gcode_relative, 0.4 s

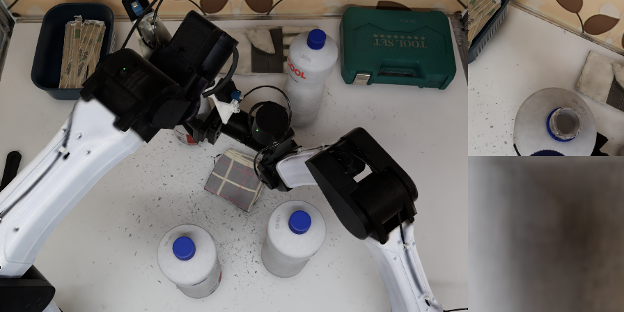R 439 94 133, 47 87 13, 88 -47 -1, 76. L 391 101 305, 73 17 -66, 38 -91 18, 30. Camera -1 -2 854, 40 1 -92, 0 -100 -1

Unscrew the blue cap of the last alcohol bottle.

T1 G91 G1 X1.4 Y-0.5 Z-1.3 A-0.1 B0.2 C-0.5 S90.4
T2 G91 G1 X-0.5 Y-0.2 Z0.2 A0.0 B0.0 C0.0 S13.7
